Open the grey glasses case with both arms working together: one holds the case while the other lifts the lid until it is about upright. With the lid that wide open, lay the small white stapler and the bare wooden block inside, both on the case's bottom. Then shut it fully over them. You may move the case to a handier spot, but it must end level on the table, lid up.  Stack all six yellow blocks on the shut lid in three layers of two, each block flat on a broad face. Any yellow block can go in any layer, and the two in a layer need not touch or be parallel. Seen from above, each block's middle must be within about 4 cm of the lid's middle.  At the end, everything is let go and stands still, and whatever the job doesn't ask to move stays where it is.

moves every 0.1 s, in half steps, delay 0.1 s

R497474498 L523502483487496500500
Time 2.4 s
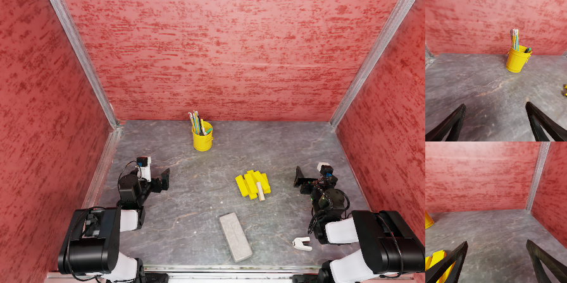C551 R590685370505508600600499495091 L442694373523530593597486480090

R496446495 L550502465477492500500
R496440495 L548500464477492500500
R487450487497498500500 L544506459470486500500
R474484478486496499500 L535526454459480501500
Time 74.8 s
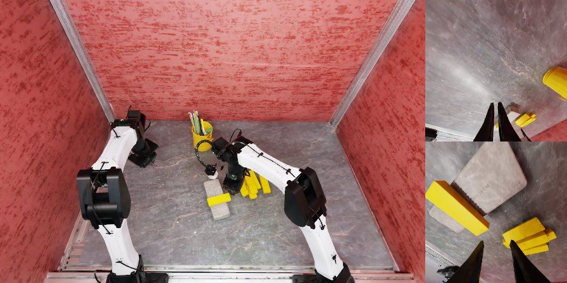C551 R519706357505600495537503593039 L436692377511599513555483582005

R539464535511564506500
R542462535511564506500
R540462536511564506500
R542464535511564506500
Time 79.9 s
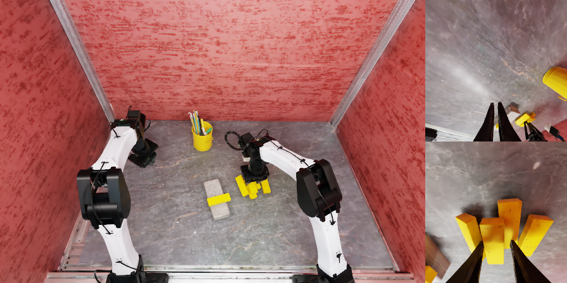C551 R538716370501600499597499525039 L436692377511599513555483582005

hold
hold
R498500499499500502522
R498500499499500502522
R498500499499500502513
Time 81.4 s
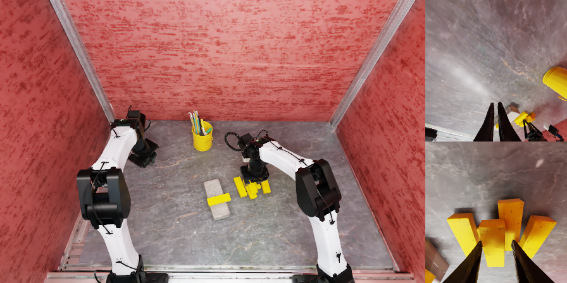C551 R538717369501600498597499525037 L436692377511599513555483582005

R496498499502498501493
R496498499502500501493
R496498499502498501493
R494468498502496501490
R492438497500494500490
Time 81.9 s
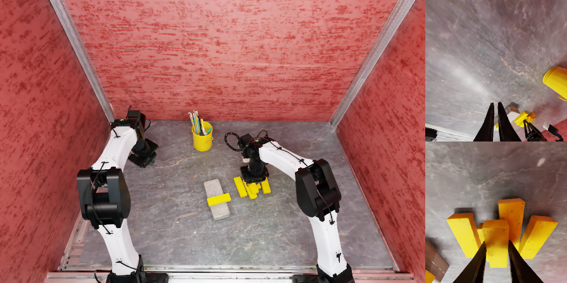C551 R538717369501600498597499525029 L436692377511599513555483582005

R481426495502480501504
R472420496503470502500
R469438491502458501490
R467450484500450500490
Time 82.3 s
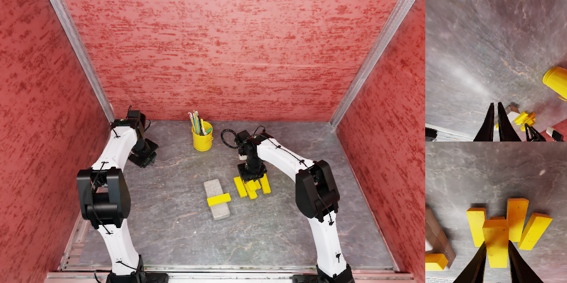C551 R534711369501600499594499533029 L436692377511599513555483582005

R465464486500446500504
R464476488500442500500
R466486489498442499490
R465492490498442499490
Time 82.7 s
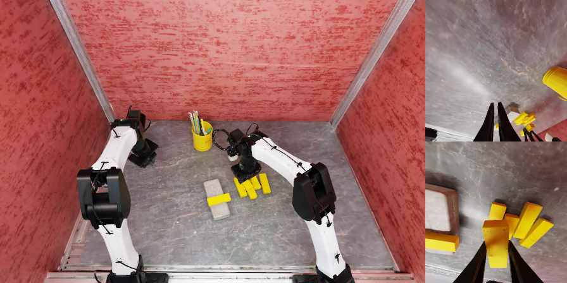C551 R527706367500600500583500556029 L436692377511599513555483582005

R463494489500442497504
R463492489500440497500
R463490489500440497490
R463490492498440499490
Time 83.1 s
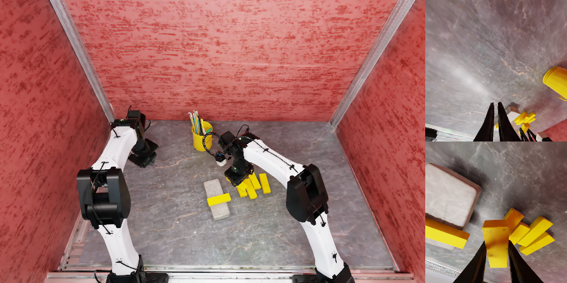C551 R520707364501600500564500576029 L436692377511599513555483582005

R466492492498442499504
R467492490498442499500
R469492488500442497490
R466490489500440497490
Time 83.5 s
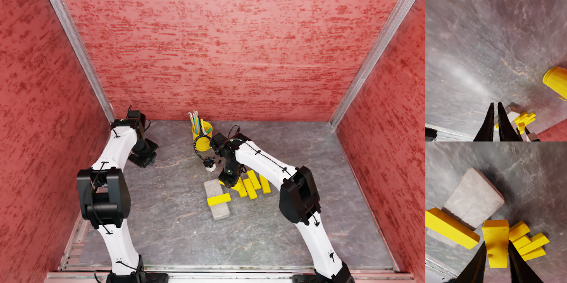C551 R512706363500600500538500593029 L436692377511599513555483582005

R466492489500440497504
R467492490498440496500
R469494488498440496490
R471494488498442496490
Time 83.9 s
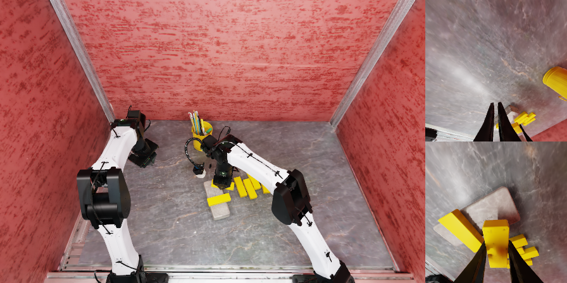C551 R505706361500600500514500599029 L436692377511599513555483582004

R474494485498442496504
R475492486500444497500
R487494490500458497500
R493498492499466494490
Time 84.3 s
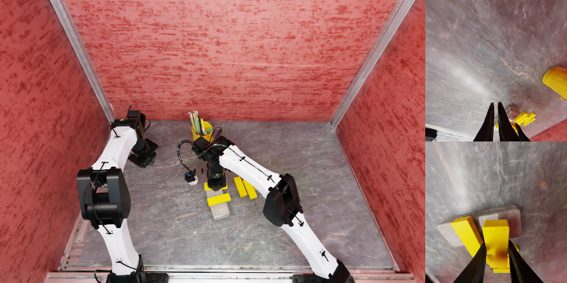C551 R498706359499600501484499599029 L436692377511599513555483582004

R496504495499470494490
R498504499500478497504
R506508495498486496500
R508510499498492496500
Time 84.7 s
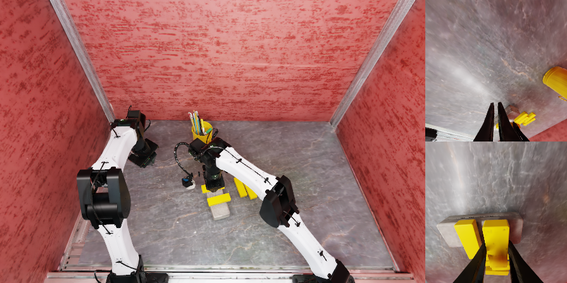C551 R497707359500600501474499597029 L436692377511599513555483582004

R507512500498494496490
R505510504
R505516504500496497504
R506516502
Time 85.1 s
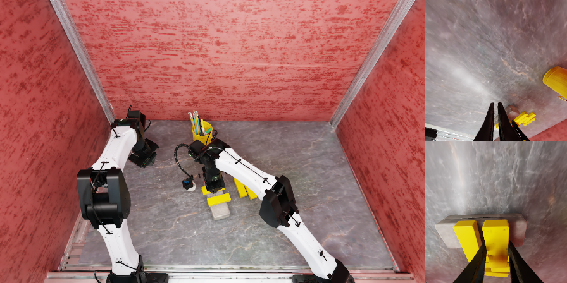C551 R497709358501600500473500596029 L436692377511599513555483582004

R505508504
R505502504500498497490
R505500504500498497504
R506500502
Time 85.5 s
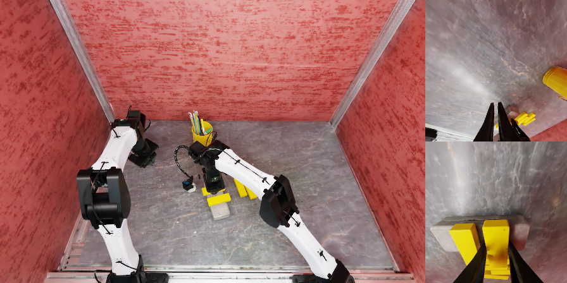C551 R497711358501600500473500596029 L436692377511599513555483582004

R506498502
R507496500500498497490
R506496502
R504498501500500500504
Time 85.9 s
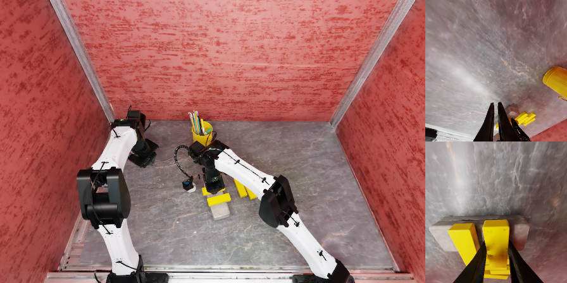C551 R497710358502600500472501596029 L436692377511599513555483582004

hold
hold
hold
R502506501
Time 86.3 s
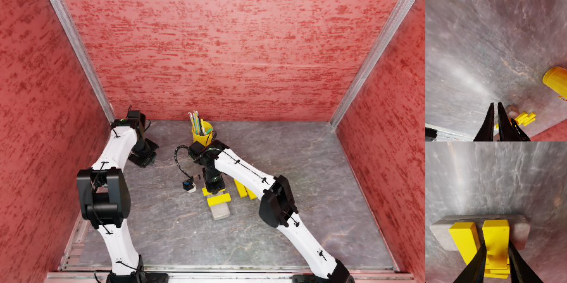C551 R498710358502600500471501596029 L436692377511599513555483582004

R500508503
R499502504502500501514
R496496505502500504510
R496496505502500504506
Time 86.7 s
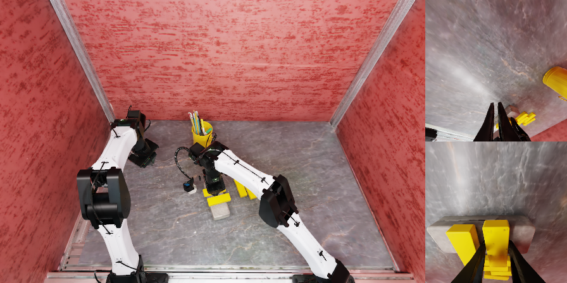C551 R498712358503600499471502596040 L436692377511599513555483582004

R498496503
R498496503
R499496502
R499464502504502505500
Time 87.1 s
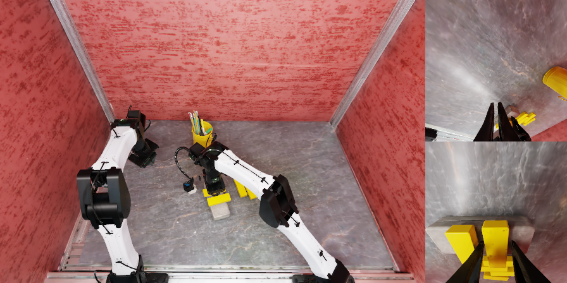C551 R498712358503600499471501596039 L436692377511599513555483582004

R499434502505504506500
R512424501505514506507
R523420503504524505507
R544442501502540504505
